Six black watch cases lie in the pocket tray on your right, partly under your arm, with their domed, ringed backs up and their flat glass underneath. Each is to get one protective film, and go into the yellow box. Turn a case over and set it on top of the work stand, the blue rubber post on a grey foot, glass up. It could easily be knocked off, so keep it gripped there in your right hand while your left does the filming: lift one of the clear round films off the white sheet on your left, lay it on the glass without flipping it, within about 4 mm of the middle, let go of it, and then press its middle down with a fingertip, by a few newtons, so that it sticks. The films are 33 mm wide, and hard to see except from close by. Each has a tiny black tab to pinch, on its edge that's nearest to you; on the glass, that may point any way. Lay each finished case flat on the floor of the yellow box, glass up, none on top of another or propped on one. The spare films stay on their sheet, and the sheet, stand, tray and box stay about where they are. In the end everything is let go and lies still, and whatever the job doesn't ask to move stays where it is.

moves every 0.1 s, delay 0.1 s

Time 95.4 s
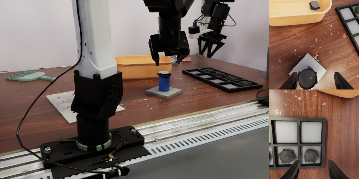C518 R578545503474596497463493592047 L531539443508577563599488503063

R519532502502503477500 L489503492490483504500
R513536499503503479500 L488504490490483504500
R509530495500503484500 L487504489492487505500
R508520496499503490500 L487508490493491506500
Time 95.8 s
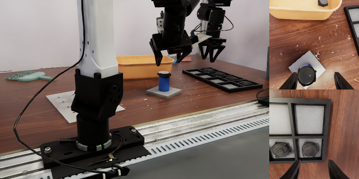C518 R582552505492600503462494592047 L531539443501582558598487517063

R507512498498503494500 L488511491494494507500
R506509495497502496500 L489513493494496508500
R506509492496502497500 L490513494494497508500
R505509491495502497500 L491512494495498508500
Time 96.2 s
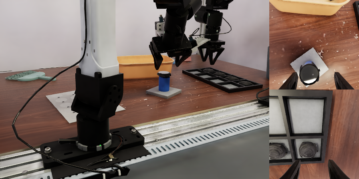C518 R583553507497600507464493593047 L530542442496584553597490522063

R504508492495501497500 L491510495495498507500
R503506494496501498500 L491509495496498507500
R502503495497500499500 L492509495496498507500
R501500496 L491509495496498507500
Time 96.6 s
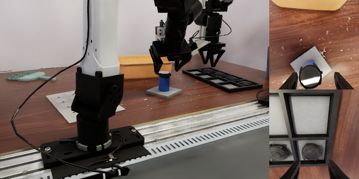C518 R584556505499600503465497594047 L530545441494586551597493523063

R501499498 L491509495496499507500
R500499498 L492507495496499507500
L492504495497499506500
L492502495498499506500
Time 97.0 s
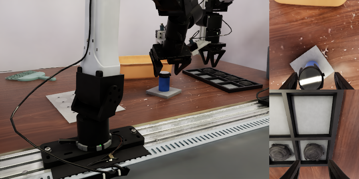C518 R584556505500600502465498594047 L530548441492587549597496523063

L492500495498499506500
L492500495498499506500
L492500495498499505500
L493500496498499505500
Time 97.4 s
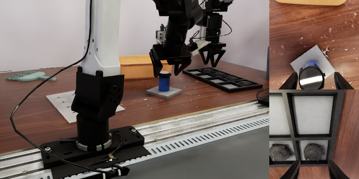C518 R584556505500600502465498594047 L530548441491587548597497523063

L494501497498499504500
L496501498
L498501499
hold
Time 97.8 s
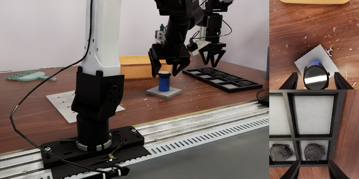C518 R584556505500600502465498594047 L528548440487587547597501524063

hold
hold
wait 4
L501500500501500499494
L501500500501500499494
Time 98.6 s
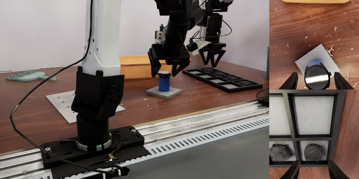C518 R584556504500600502465498594047 L528548440487588547597502524062

L501500500501500499488
L500500500500500499488
L499500500500500500488
L499500500500500500488
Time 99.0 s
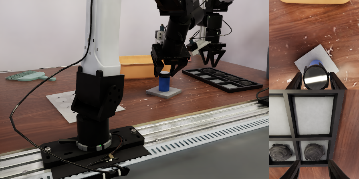C518 R584556504499600502465498594047 L528548440487587547597501524046

L499500500500500500488
L499500499500500500488
L499500499500500500488
L499500499500500500488
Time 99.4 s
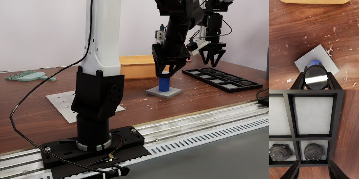C518 R584556505499600502465498594047 L528548440487587547597501524038

L499500499500500500494
L499500499500500500494
R500504501 L500492500502500498494
R500508501 L500484501504500496504
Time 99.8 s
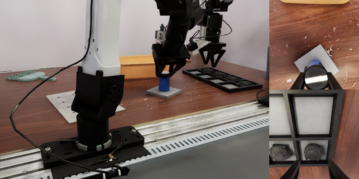C518 R584556505499600502465498594047 L528548440487587547597501524038

R499511501 L500472510507502494500
R499512502 L500462520510505492500
R499510502 L501469519508505494500
R499508502 L501479530506508496500
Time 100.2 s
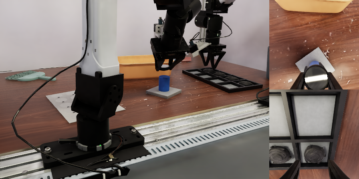C518 R584557504499600503465497594047 L527542442491585552597496523038

R499507501 L503487539504512498500
R499507501 L503491549504514499500
R500507500 L505495542503513500500
R500507500 L507497541502515501500
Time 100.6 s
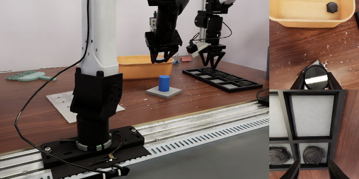C518 R584558505499600504465496594047 L525539452496583555598494517038

R500506500 L507496543502516501500
R500506499 L505495551503516500500
R500505499 L505495542503514500500
R500503500 L505496541503515500500
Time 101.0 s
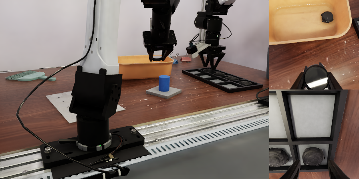C518 R584559505499600503465497594047 L524540464500583556600496507038

L506496543503516500500
L504496551504516500500
L504496542503514500500
L504497541503515500500
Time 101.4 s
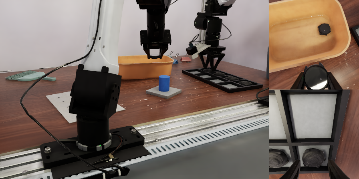C518 R584559505499600502465498594047 L523541476505583556600497496038

L505496542503516501500
L503497548503516501500
L501500537502514501500
L501502535501514501500
